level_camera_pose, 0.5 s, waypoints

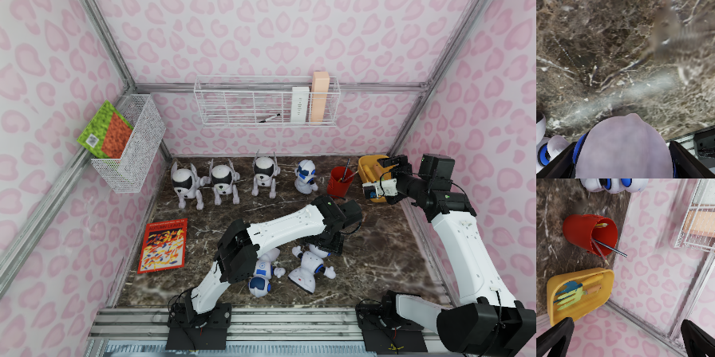R 368 591 475, -20 55 81, -25 -83 50, 96. L 164 753 300, 8 100 5, 94 -6 -34, 77. Camera 884, -1 79 62, 100 1 0
R592648369480555581475417550096 L541688325508600505594494466077

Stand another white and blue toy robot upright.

R592648369480555581475417550097 L544671324542584535582482446055
